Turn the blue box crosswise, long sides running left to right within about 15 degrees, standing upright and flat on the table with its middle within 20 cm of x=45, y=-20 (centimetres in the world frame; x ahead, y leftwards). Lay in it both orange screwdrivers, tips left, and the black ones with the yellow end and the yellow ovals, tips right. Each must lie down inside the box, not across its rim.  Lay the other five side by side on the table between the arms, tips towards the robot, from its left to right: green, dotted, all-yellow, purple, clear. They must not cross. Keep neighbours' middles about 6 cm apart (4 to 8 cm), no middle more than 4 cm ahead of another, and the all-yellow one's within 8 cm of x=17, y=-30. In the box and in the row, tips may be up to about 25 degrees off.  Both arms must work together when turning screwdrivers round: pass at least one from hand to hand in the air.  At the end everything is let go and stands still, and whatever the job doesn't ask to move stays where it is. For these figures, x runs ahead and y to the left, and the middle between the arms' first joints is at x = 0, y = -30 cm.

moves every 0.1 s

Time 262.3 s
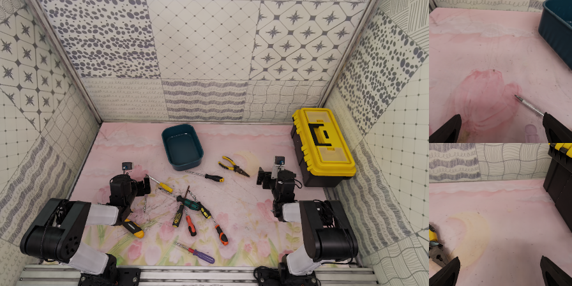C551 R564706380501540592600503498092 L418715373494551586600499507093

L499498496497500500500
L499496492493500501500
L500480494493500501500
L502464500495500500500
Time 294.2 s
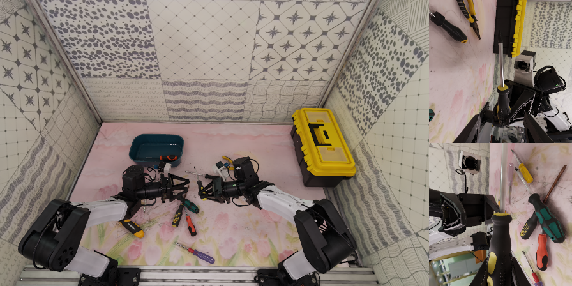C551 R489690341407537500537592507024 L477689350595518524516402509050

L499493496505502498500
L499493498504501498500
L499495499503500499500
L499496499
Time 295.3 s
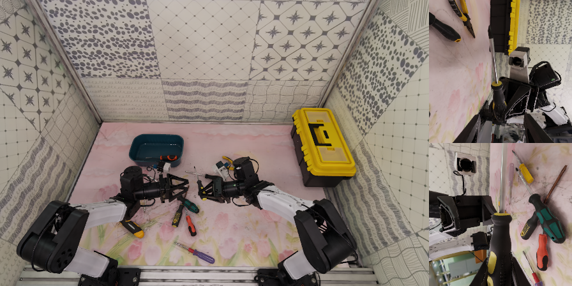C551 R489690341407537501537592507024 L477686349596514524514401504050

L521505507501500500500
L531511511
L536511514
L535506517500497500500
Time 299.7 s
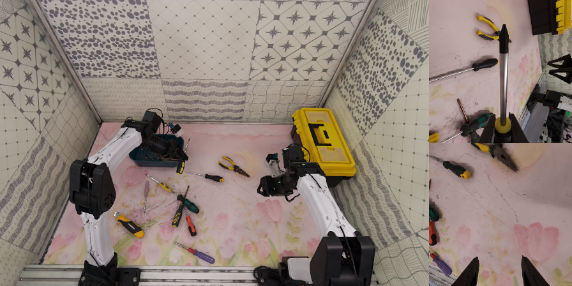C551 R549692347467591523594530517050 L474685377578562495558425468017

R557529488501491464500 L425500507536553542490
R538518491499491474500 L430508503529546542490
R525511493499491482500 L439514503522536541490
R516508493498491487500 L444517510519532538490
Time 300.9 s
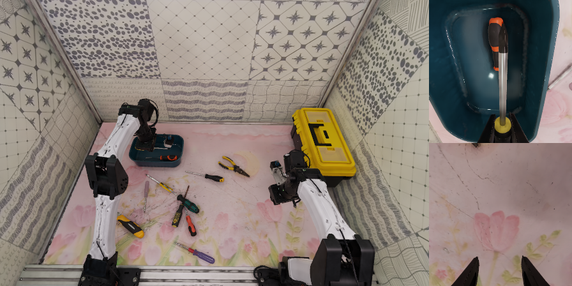C551 R563700343494597522597500525050 L431703402502599511491511401017

L494552497489499502490
L495549495489496501490
L494542493490495501490
L494526492493494500490
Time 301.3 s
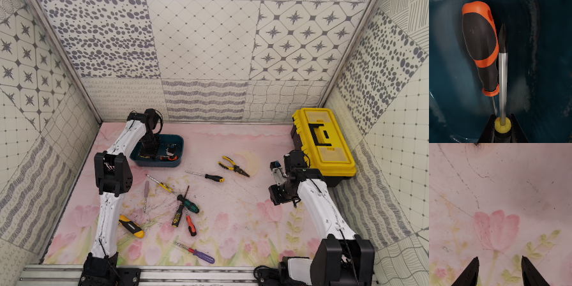C551 R563700343495597522597500526050 L431719403499600503487503401017

L495515492495494500490
L495507492496494499490
L495502493497494499490
L495500493497494499490
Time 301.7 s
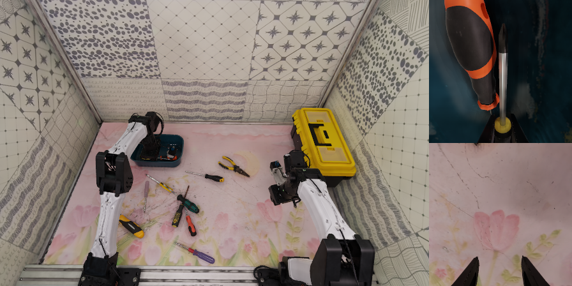C551 R563700343495597522597500526050 L431722403499600502487502401017

L495499492496494499490
L495498492496493499490
L495499492496493499490
L495499492496494499514
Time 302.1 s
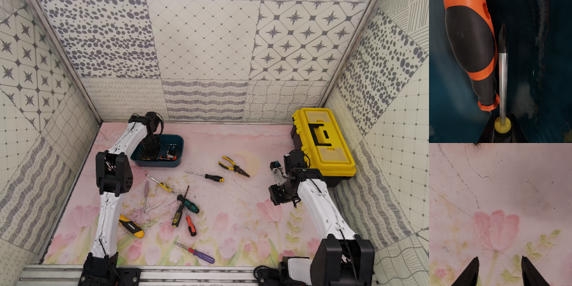C551 R563700343495597522597500525050 L431722402500600502488502401017

L495498492497494500512
L495498493497496500510
L497499498
L499499498
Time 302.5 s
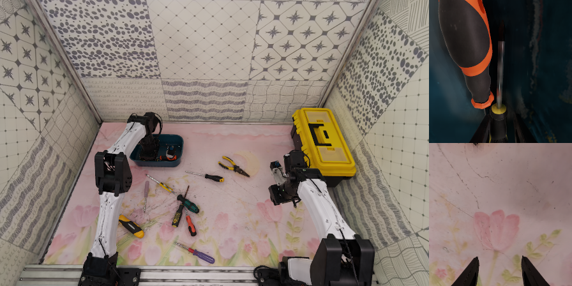C551 R563700343495597522597500525050 L430722401500600499492499400028

L499499498
hold
L503498500
L503497501
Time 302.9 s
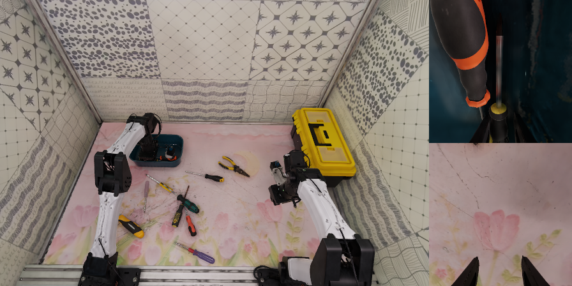C551 R563700343495598522597500525050 L429723400500600498493498400028

L503496502
L502496502
L501496502
L501496502
L501496502
L501496502
L501488505504500500500
L501481508506500499500
L501461511511500499500
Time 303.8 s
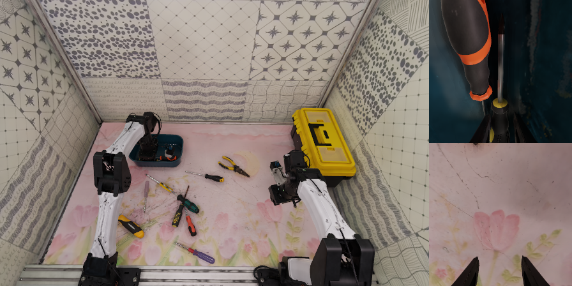C551 R563700343495598522597500525050 L429721400500600499493499400028

L502446512515500498500
L503439509516501498500
L504440505515501498500
L513456492508504499500
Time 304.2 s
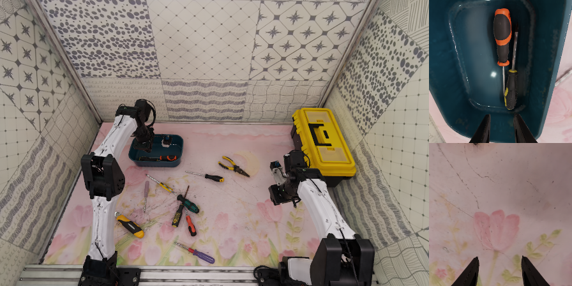C551 R563700343495598522597500525050 L429700403502599517494517402028

L521474480502507500500
L535487464496511501500
L543490453494514501500
L547491449495516501507
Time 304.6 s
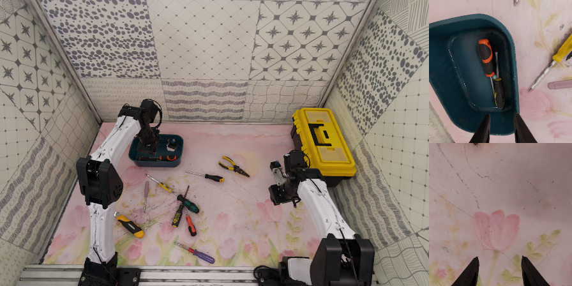C551 R563700343495598522597500525050 L439693391503599514483515403029

L548493447496516501507
L547500448496516501506
L547506450496515501500
L547514452496515501500
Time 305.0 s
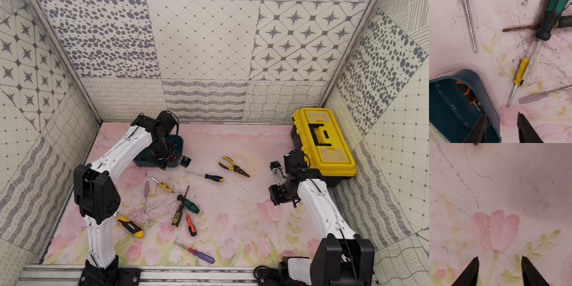C551 R563700343495598522597500525050 L453692374503600509466509406036

L547518453497514501500
L546523454497513501505
L545526455498512501505
L542530458498510502505
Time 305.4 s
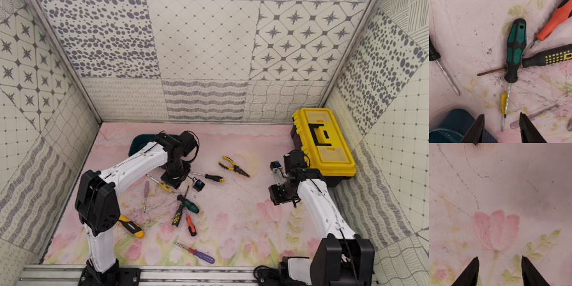C551 R563700343495597522597500525050 L469699354501600502447503415041

L539532460497509502500
L530527470498506501500
L522522479498503501500
L513515491
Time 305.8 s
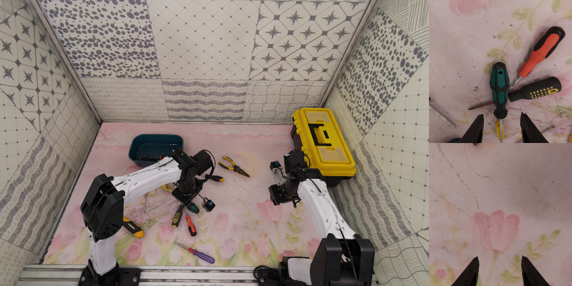C551 R563700343495597522597500525050 L478705343499600500438499421043

L507510498
L503509501
L502509500
L502509500
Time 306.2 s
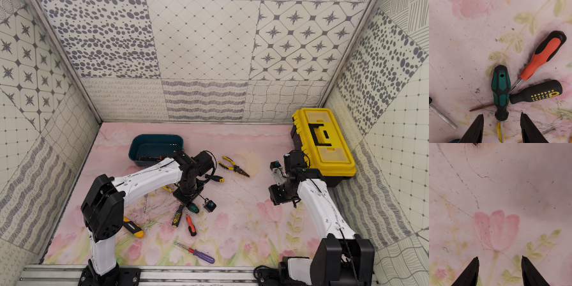C551 R563700343495597522597500525050 L479705343500600500439500421043

L502510500
L501509500
L501509500
L500508499
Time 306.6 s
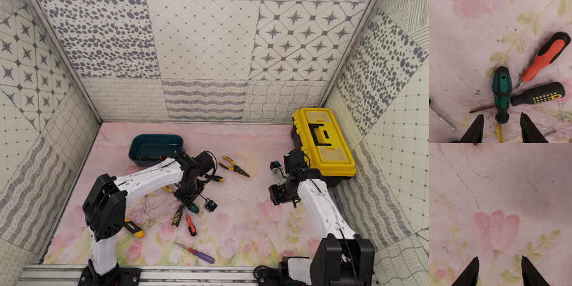C551 R563700343495597522597500525050 L479707343499600500440500420043

L500504499
hold
hold
hold
L504506502501500498500
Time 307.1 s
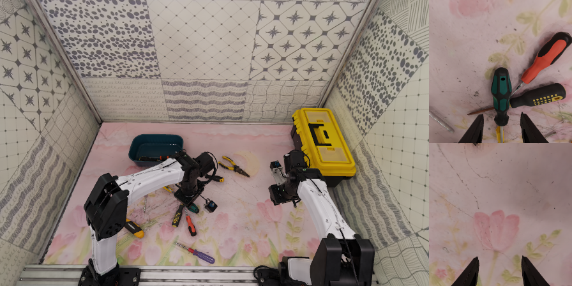C551 R563700343495597522597500525050 L479708343499600499440499420043

L508513505503500496500
L506527504502500497500
L504537503
L502540502500500499500
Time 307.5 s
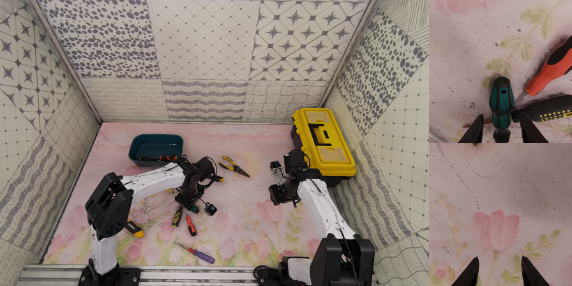C551 R563700343495597522597500525050 L479716342499600499440499420043

L502537501500500500500
L504525502
L502517501
L503508502
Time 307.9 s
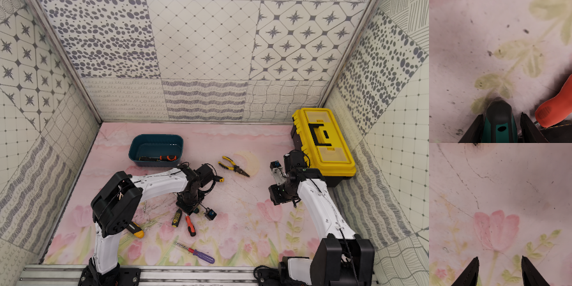C551 R563700343495597522597500525050 L479725342498600499440498420043

L502503502
L501503501
L501503501
L501503501
L501503501
L500503499499500500474
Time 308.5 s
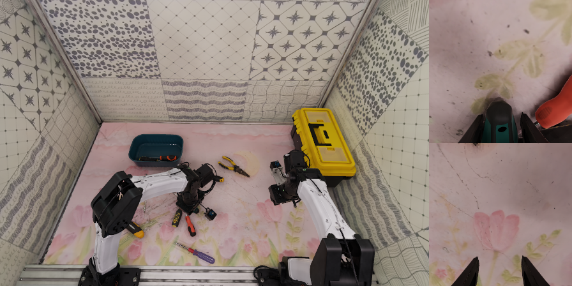C551 R563700343495597522597500525050 L479725342499600499440499420038

L498503498499500501474
L496496495497500502485
L494489493497500503485
L495474495497500502485
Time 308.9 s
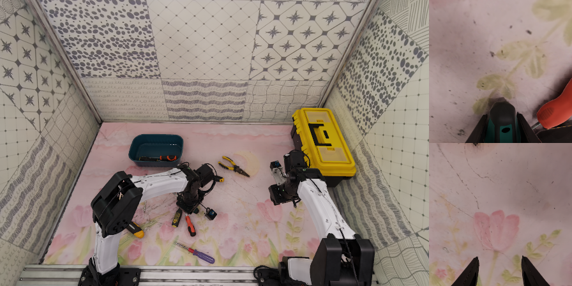C551 R563700343495597522597500525050 L479724342498600499440498420033

L498460498499500501490
L502456502
L505457504503500497490
L502466502502500497490
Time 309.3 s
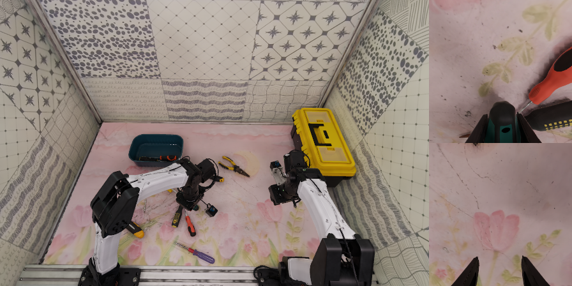C551 R563700343495597522597500525050 L479717342497600497440496420033

L500474501502500498490
L500479501502500498490
L501481502503500497490
L502482503503500497490
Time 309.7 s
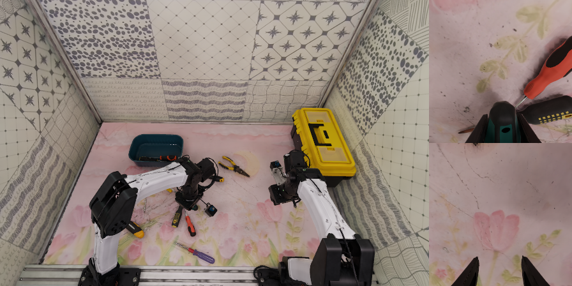C551 R563700343495597522597500525050 L478716342496600497441495420033

L503482503503500497490
L503483503503500497490
L502488503502500497490
L500495501
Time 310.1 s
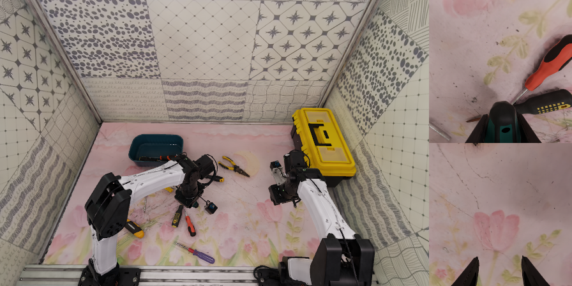C551 R563700343495597522597500525050 L479711343499600499440499420033

hold
L501503499
L501503500
L500503500
L500502500
L500503500
L500502500
L500502500
L500502500
L500502500
L498502501500495500490
L497503501500490500490
L491502502500477499490
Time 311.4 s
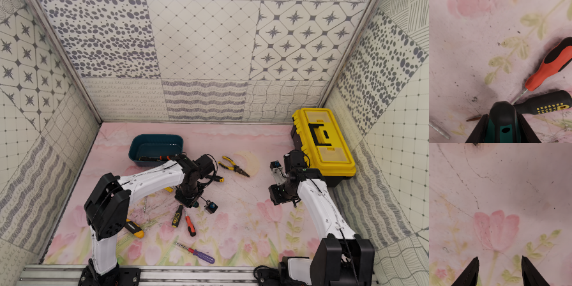C551 R563700343495597522597500525050 L479711343500600499442500419033

L485502502500466499490
L480500503499455498490
L480495505501449497490
L481493505502446496490
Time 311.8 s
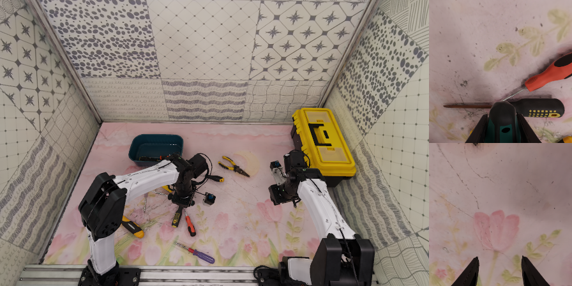C551 R563700343495597522597500525050 L474712343501600498480498402033

L481494504502444496490
L480496504502444496490
L480498504502443496490
L480499505502443496490
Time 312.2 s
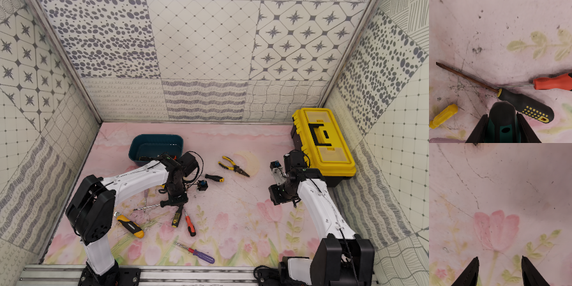C551 R563700343495597522597500525050 L467712344503600500532499405033

L480499505503443497490
L480499506503443497490
L480499506504443497490
L478500507504443498490
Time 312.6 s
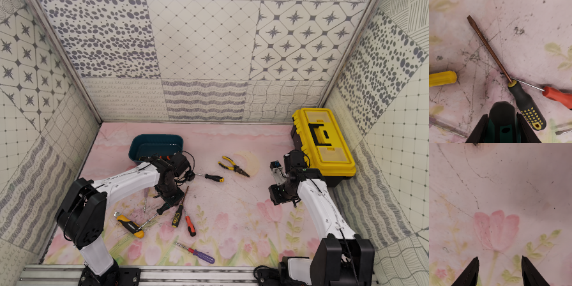C551 R563700343495597522597500525050 L462712344504600502571498430033

L477501508505442499490
L479503510506446499490
L481505511506450500490
L485512510506461500490
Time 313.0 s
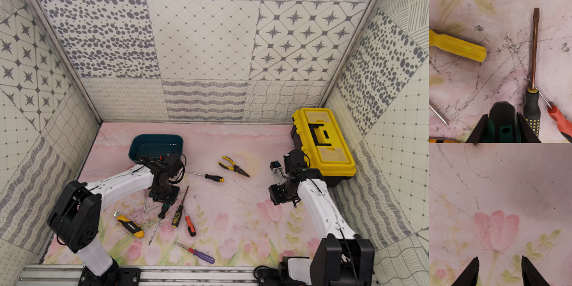C551 R563700343495597522597500525050 L456714345504600506597498478033

L488518509506471501490
L490524506504482502490
L491527504503489502490
L492524505503493503490
